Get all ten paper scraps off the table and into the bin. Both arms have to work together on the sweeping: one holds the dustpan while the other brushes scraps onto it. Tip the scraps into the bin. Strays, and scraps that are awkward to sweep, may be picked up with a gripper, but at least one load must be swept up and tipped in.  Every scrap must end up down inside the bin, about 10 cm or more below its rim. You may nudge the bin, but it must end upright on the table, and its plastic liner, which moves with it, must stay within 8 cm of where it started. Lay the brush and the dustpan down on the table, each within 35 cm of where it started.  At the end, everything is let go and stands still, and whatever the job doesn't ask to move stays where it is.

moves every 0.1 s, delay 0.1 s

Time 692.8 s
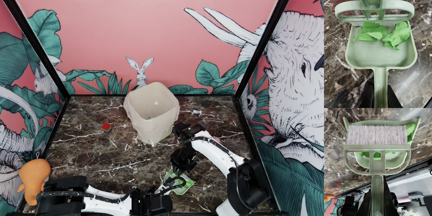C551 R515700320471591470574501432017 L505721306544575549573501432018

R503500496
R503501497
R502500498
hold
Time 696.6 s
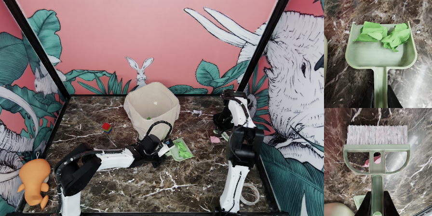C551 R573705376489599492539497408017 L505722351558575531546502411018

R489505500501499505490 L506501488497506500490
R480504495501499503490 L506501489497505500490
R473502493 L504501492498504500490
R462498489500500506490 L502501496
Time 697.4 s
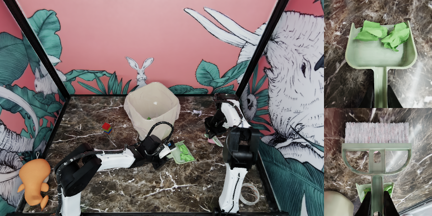C551 R560706371480597488541497409017 L506722348560576526541500409018

R466490486495502515490
R461489484494501517490
R458489482493502518490
R465490485494502516490
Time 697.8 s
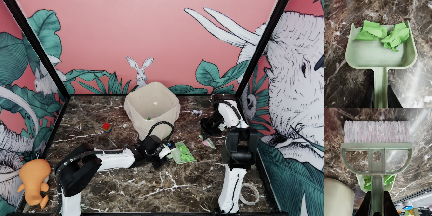C551 R550704368467593484541498409018 L506722348560576526541500409018

R462490483494502516490
R460491483494502516490
R468492486495502513490
R468492489496502511490
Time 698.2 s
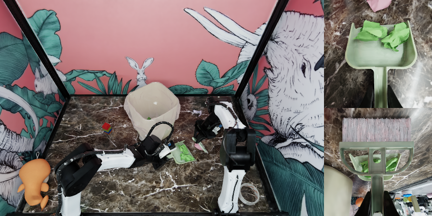C551 R540703363456587478541498409018 L506722348560576526540500409018

R472493491498502509490
R473493490498502508490
R479494494500502507490
R482495498501502505490
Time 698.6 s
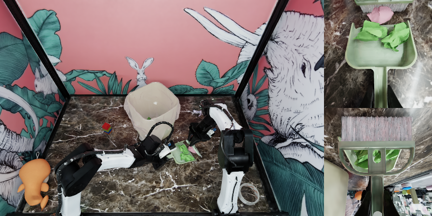C551 R532702358450583474541496409018 L506722348560576526540500409018

R485495501502502504490
R485495501502502503490
R486495500502502503490
R487495500502502503490
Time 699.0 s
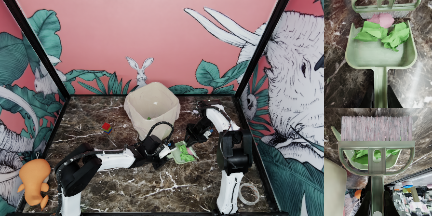C551 R528702357450582474541496409018 L506722348560576526540500409018

R487495501503502504490
R487495501503502504490
R489495502503501504490
R492495504503501503490
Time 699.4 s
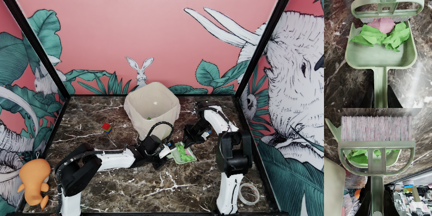C551 R526701355450582474541496409018 L506722348560576526540500409018

R494495505503501503490
R496495505503501503490
R496495505503501503490
R496495505503501503490
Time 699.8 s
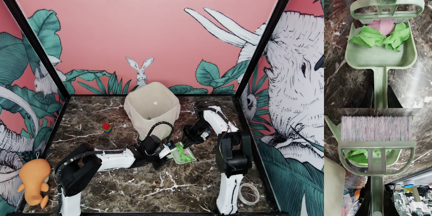C551 R525701355449582474541496409018 L506722348560576526540500409018

R496495504502501503490
R497496503502501502490
R498498502
R499499501
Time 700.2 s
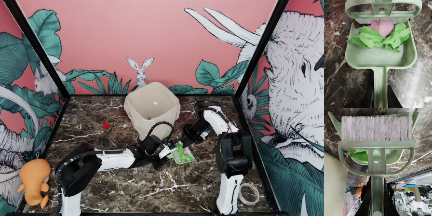C551 R524700356447582476540499408018 L506722348560576526540500409018

hold
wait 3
R503498500501500496490
R506495502503500492490
R513490503506500485490
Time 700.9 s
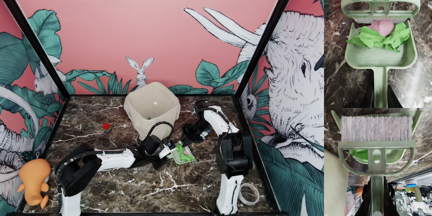C551 R524700357447582477539500408018 L506722348560576526540500409018

R520486505509499479490
R533486501510499479490
R544488495508500482490
R551493490506500484490
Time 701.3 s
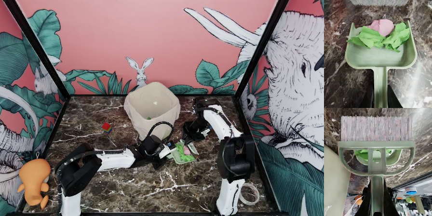C551 R527695357459590485540503409017 L506722348560576526540500409018

R555499485503500486490 L499498500500500499490
R555503483503498488490 L499495500501500497490
R553503481503496489490 L498493500502500496490
R539502486502496492490 L498493500502500496490
